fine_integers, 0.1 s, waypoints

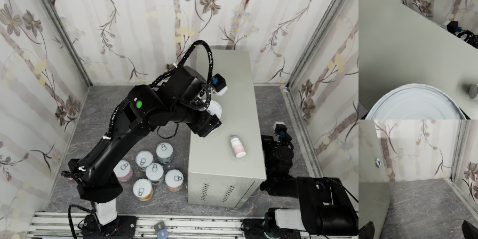R 355 -327 164, 99 -12 -8, -12 -99 -3, 94. L 247 -51 413, 39 -60 -70, -83 -55 1, 74. Camera -118 14 926, 56 3 -83, 3 -100 -2
35539,-32663,16353,22578,-1647,20889,9420,24658,-5069,41340,22927,-12236,9579,7425

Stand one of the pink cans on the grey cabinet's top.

35541,-32657,16369,22576,-1648,20899,9420,24878,-5864,39940,23113,-12318,9423,5828
